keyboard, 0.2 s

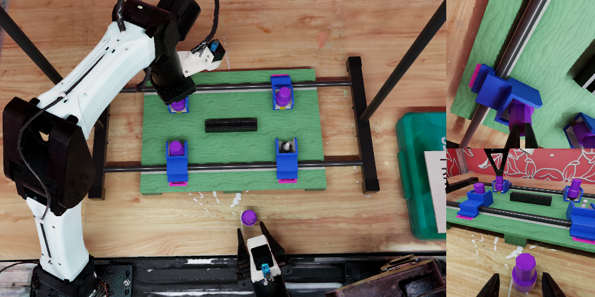R 30 797 99, -26 18 95, 96 -3 27, 42. L -121 753 372, 3 100 2, 51 0 -86, 3. Camera 846, -3 95 32, 100 3 0

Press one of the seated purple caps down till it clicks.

L> r1
